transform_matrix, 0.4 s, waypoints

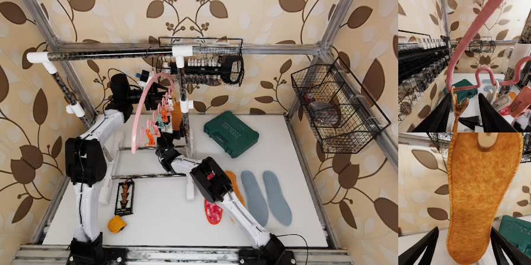R 556 66 163, 97 -20 14, -20 -98 0, 87. L 523 67 338, 7 -100 1, -100 -7 -2, 49. Camera -120 -65 887, 64 1 -77, 1 -100 0
right matrix: -0.140 -0.201 0.970 0.556 0.026 -0.980 -0.199 0.066 0.990 -0.002 0.142 0.163; gripper: 0.087
left matrix: -0.024 -0.998 0.066 0.523 0.006 -0.066 -0.998 0.067 1.000 -0.023 0.007 0.338; gripper: 0.049

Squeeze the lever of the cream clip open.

right matrix: -0.125 -0.189 0.974 0.561 0.037 -0.982 -0.186 0.067 0.991 0.013 0.130 0.160; gripper: 0.088
left matrix: 0.017 -0.998 0.067 0.534 0.002 -0.067 -0.998 0.062 1.000 0.018 0.000 0.319; gripper: 0.050
